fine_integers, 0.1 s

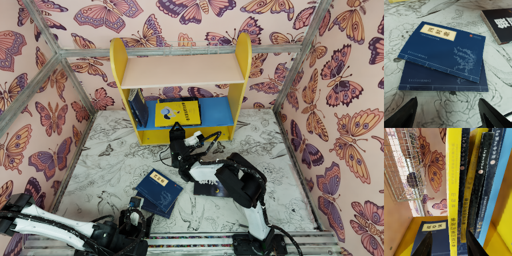R 431 16 210, 100 7 0, 0 3 -100, 41. L 99 145 76, 73 -29 -62, -32 -94 6, 79. Camera -130 -55 882, 64 0 -77, -1 -100 -1
43123,1640,21046,-12227,11691,-11350,4086,9940,14502,7580,26332,-4000,12531,7873

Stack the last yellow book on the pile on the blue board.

42538,962,20644,-12444,11818,-11478,4058,9955,15052,8002,26596,-4520,12923,7954
